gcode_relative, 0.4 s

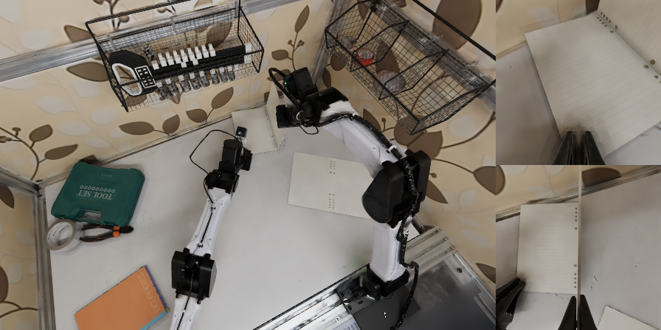R 551 -304 143, 51 -4 -86, -25 -96 -10, 2. L 570 -154 16, 61 -53 -59, -66 -76 1, 12. Camera 170 16 766, 40 -19 -90, -43 -90 1

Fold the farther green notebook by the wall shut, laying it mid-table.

T1 G91 G1 X-1.4 Y-1.9 Z0.3 A-0.1 B0.3 C-0.3 S0.0
T2 G91 G1 X-4.3 Y1.1 Z-5.4 A0.6 B1.2 C-0.3 S11.6
